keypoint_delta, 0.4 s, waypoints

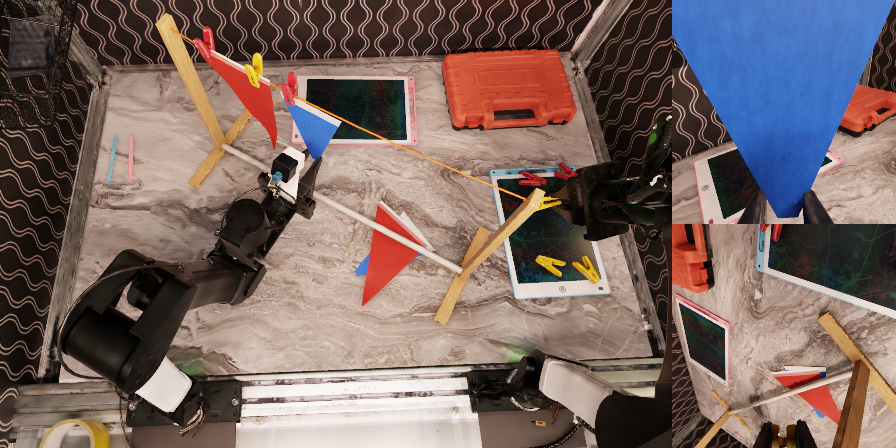R 345 638 291, -26 87 42, 19 47 -86, 14. L -48 689 393, 51 -2 86, 86 5 -51, 23. Camera 866, -1 93 37, 100 1 0

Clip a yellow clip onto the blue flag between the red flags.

R472446516483487507489478541 L500500500495500503505500497
